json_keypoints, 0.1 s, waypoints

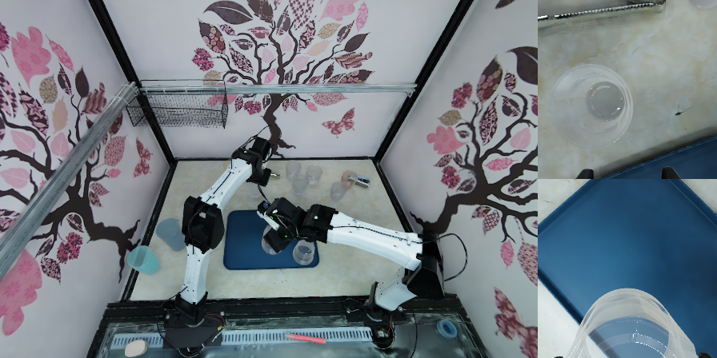R 205 35 190, 33 38 -86, 74 -67 -1, 69. L 463 87 172, 42 -11 -90, -36 -93 -5, 37. Camera -132 69 878, 64 -2 -76, -3 -100 1
{"right": {"points": [165.1, -10.4, 293.7, 172.3, 65.0, 190.5, 237.9, 5.3, 189.6]}, "left": {"points": [412.9, 100.0, 280.3, 453.2, 60.0, 170.9, 473.8, 113.2, 173.8]}}

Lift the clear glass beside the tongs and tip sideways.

{"right": {"points": [168.5, -0.5, 285.7, 191.5, 60.6, 182.2, 226.5, 28.1, 181.8]}, "left": {"points": [423.2, 96.1, 270.3, 463.9, 55.5, 161.0, 484.7, 110.0, 164.1]}}
